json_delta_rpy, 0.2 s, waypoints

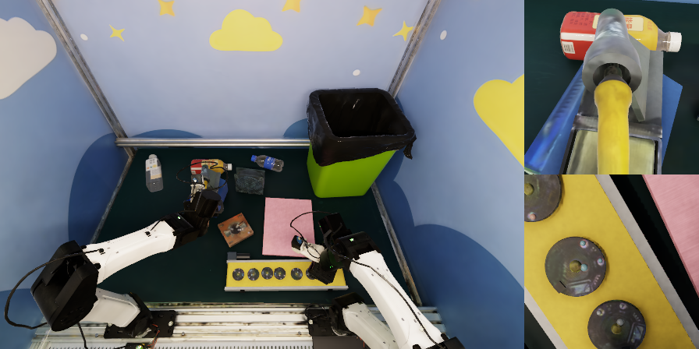R 139 -233 102, 12 23 -97, 87 -50 -1, 54. L 362 139 168, 86 12 -49, 13 -99 -2, 14. Camera -121 -53 879, 64 -2 -77, -1 -100 1

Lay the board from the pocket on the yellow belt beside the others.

{"right": {"position": {"x": -0.1, "y": -0.2, "z": -0.2}, "grip": 0.56}, "left": {"position": {"x": 5.9, "y": 0.9, "z": -2.0}, "rotation": {"roll": -0.2, "pitch": -0.4, "yaw": 0.1}, "grip": 0.00}}
